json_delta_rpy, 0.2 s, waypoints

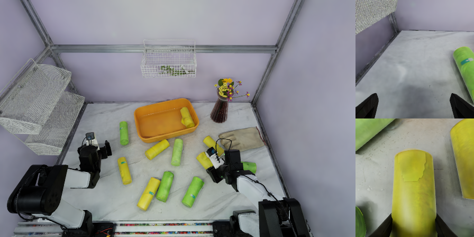R 263 -230 35, 51 34 -79, 55 -83 0, 45. L 375 346 87, 89 28 -36, 27 -96 -10, 94. Camera -114 -58 883, 63 -1 -77, -1 -100 0

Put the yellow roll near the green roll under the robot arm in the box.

{"right": {"position": {"x": 19.8, "y": 8.8, "z": 72.1}, "rotation": {"roll": 0.5, "pitch": -1.3, "yaw": -1.1}, "grip": 0.16}, "left": {"position": {"x": 0.0, "y": 0.0, "z": 0.1}}}
